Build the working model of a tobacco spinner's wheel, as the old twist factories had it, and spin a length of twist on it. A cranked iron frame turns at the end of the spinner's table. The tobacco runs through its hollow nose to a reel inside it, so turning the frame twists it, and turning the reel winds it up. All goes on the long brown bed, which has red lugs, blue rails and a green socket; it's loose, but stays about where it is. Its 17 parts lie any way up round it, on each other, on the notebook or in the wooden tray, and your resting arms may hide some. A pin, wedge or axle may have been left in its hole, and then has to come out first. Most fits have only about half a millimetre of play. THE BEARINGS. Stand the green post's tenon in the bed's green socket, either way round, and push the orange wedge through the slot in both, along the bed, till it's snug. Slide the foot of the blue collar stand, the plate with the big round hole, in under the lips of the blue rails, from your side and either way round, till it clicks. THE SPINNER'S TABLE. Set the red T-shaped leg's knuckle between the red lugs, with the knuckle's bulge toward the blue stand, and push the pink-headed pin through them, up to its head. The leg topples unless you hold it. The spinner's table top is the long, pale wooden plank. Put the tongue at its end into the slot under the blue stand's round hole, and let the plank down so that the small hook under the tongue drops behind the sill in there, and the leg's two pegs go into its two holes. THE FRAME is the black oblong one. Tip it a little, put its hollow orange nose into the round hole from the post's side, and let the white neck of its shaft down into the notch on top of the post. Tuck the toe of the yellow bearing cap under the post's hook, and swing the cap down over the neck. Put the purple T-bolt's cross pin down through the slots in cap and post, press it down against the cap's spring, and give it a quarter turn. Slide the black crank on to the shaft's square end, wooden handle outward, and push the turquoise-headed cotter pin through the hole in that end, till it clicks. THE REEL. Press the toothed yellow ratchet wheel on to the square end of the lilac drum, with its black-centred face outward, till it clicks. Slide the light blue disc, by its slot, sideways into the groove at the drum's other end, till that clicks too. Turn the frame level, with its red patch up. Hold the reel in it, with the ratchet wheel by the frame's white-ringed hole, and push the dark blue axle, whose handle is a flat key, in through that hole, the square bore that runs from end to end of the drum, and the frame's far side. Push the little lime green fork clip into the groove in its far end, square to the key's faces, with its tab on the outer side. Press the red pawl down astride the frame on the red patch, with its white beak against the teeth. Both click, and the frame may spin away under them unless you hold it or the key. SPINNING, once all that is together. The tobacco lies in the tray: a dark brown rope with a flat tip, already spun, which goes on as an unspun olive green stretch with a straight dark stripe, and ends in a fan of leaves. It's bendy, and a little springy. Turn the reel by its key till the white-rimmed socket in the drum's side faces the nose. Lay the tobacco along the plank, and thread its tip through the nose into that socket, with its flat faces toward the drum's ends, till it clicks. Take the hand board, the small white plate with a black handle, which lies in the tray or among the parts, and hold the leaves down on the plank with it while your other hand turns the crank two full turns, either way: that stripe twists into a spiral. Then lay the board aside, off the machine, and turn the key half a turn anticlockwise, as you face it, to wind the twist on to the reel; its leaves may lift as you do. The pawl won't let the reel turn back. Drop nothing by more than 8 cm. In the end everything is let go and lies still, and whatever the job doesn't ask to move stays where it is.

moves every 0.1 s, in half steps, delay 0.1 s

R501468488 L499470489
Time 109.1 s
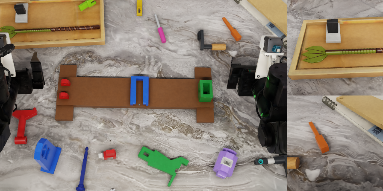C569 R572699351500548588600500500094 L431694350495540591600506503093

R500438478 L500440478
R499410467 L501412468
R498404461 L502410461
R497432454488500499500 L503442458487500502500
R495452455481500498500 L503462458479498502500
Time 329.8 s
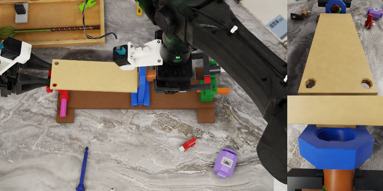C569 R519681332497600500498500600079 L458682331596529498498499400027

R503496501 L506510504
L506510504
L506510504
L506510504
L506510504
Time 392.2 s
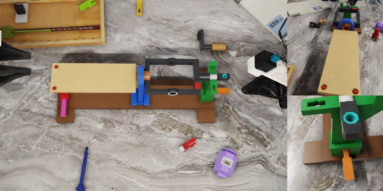C569 R562695328420560502509509599000 L449668331596526512513499401027

R483536533524516533500
R473502534525508519500
R465490529520504512500
R470490520512504510500
R480488515509504509500
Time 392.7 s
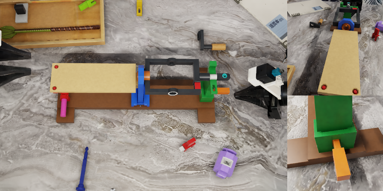C569 R559704330413547511515504599000 L449668331596526512513499401027

R492484515508504507500
R494482514508504507500
R495482512505502506500
R494482510505502506500
R495484507505502504500
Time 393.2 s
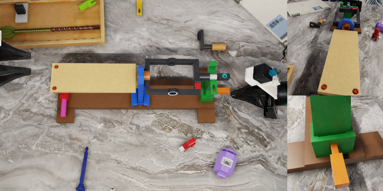C569 R558704331412545513516503599000 L449668331596526512513499401027

R496486506
R496490505
R496496502
hold
hold
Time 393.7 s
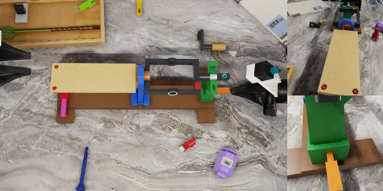C569 R558702332411544515517501599000 L449668331596526512513499401027

hold
hold
R496502497
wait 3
R489498501
R485498501
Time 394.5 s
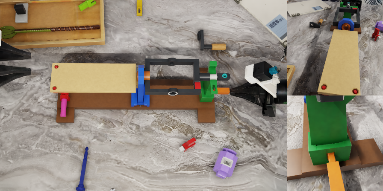C569 R557702332411544515517502599000 L449668331596526512513499401027

R484500499
R487500502
R487500500
R486500498
R486500498
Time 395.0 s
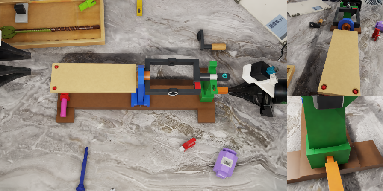C569 R556702332412544516519501598000 L449668331596526512513499401027

R486500498
R485500497
R485500497
R484498495
R482500496
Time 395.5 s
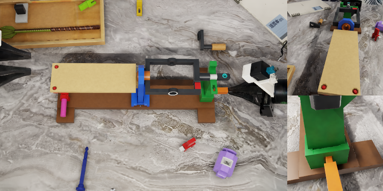C569 R556702333412544517519501598000 L449668331596526512513499401027

R482498496
R482498496
R482500496
R482500496
R482498496
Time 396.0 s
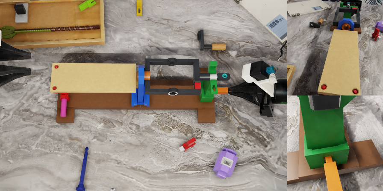C569 R556702333412545517520501598000 L449668331596526512513499401027

R482498496501494502500
R482498496499494503500
R482498496499494503500
R482498496501494502500
R482498496499494503500
R500500500500500500500
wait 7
R525494501
R551488503
R562478515507512496537
R566480523514524493537
R549482522516530492522
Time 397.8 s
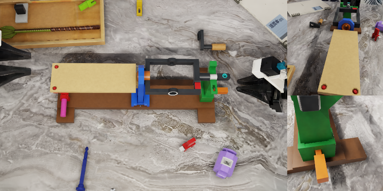C569 R563699335414545523524497597036 L449668331596526512513499401027

R546472537524532490500
R548468550529534490500
R551472555529534490500
R553472556527536491500
R553470558529536490500
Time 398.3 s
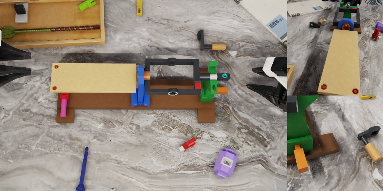C569 R568694338421544542539483591036 L449668331596526512513499401027

R555468559530538489500
R558468560529538487500
R560466564530542484500
R561462566532542484500
R555458568535546484500
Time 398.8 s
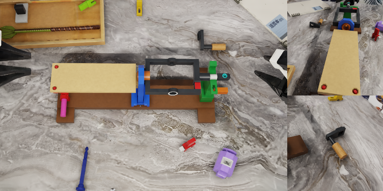C569 R573689345432539562554471579036 L449668331596526512513499401027

R552454570538548483500
R542454568525538487500
R532452567513526491500
R526452563498514496500
R518456561487506500500
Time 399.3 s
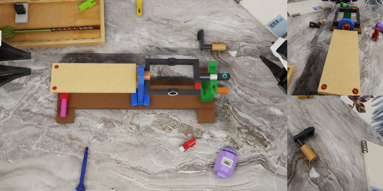C569 R576684354445536576565461566036 L449668331596526512513499401027

R504470552472500503500
R492488542462498506500
R482506534455494509500
R478522532451494509500
R476526528448492509500
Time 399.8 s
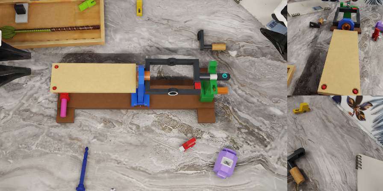C569 R573675363439542567562473574036 L449668331596526512513499401027

R474522529450490508500
R472518528451490509500
R470520524451488509500
R469524518451488509500
R467524515452488511500
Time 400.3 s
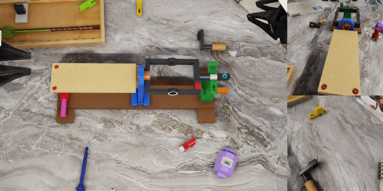C569 R564674371430555546556502583036 L449668331596526512513499401027

R463526512462498508500
R460528514471506504500
R453530518481520498500
R452534534488532495500
R444540544495546489500
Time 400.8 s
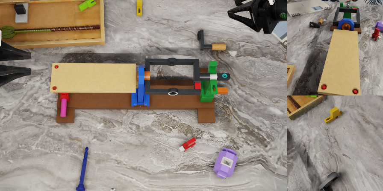C569 R554677371427559534554520582036 L449668331596526512513499401027

R440526558503556485500
R434510572511564481500
R430504583517568480500
R437506587518574482500
R441512587516576483500
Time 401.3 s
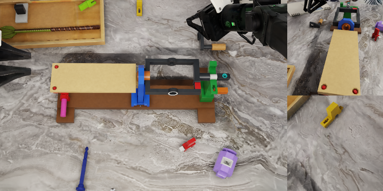C569 R533687373442568544573519565036 L449668331596526512513499401027

R445520586514578484500
R445532586511580483500
R440538589510582484500
R437534584511582483500
R445530578511580483500
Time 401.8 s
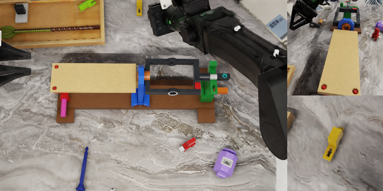C569 R509693381471573562594509534036 L449668331596526512513499401027

R457532565509576482500
R496528549506560486500
R531524534505544488500
R549518522505530488500
R548510532509524491500
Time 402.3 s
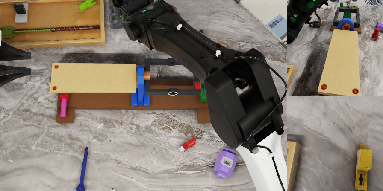C569 R498697385490574567599504510036 L449668331596526512513499401027

R539506532509518491500
R532506531510516493500
R525506527508512494500
R515504521507508496500
R505498513506504499500
